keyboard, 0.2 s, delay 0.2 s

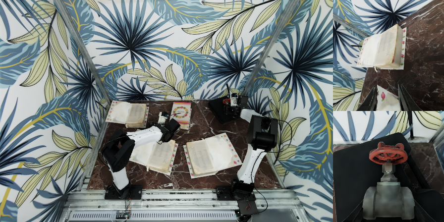R 455 795 681, 2 69 73, 100 0 -3, 58. L -113 734 504, -54 41 73, 71 70 12, 32. Camera 879, -2 77 64, 100 3 0

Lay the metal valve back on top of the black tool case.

R> x41
